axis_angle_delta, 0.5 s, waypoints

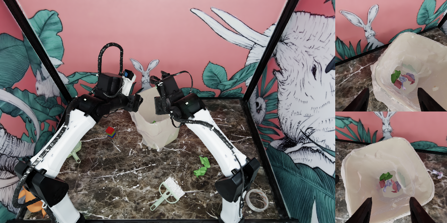R 411 -51 334, 70 21 -68, 21 -97 -8, 54. L 441 83 335, 71 -35 -61, -43 -90 2, 69. Camera -104 -57 912, 63 -1 -78, -1 -100 0

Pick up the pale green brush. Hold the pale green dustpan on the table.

right position: -15.4 -0.2 -5.8; rotation: 0.15 0.67 -0.72 30.5; gripper: 4.5
left position: -5.9 13.9 -6.7; rotation: 0.03 0.19 0.98 28.7; gripper: 4.6
